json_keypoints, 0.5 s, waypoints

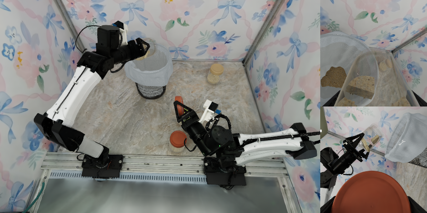R 136 -57 341, 84 54 7, 25 -28 -93, 86. L 392 110 401, 76 -51 -41, -21 -79 58, 82. Camera -190 1 884, 52 2 -85, 3 -100 -1
{"right": {"points": [35.0, -121.7, 332.7, 122.6, -42.7, 390.4, 149.4, -72.1, 291.7]}, "left": {"points": [301.0, 171.2, 450.1, 380.9, 70.0, 430.3, 402.9, 150.5, 371.2]}}

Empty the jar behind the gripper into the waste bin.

{"right": {"points": [35.0, -121.6, 333.1, 127.7, -48.4, 372.3, 144.2, -66.1, 311.3]}, "left": {"points": [335.1, 158.1, 455.5, 413.0, 92.2, 385.1, 421.5, 150.8, 367.0]}}
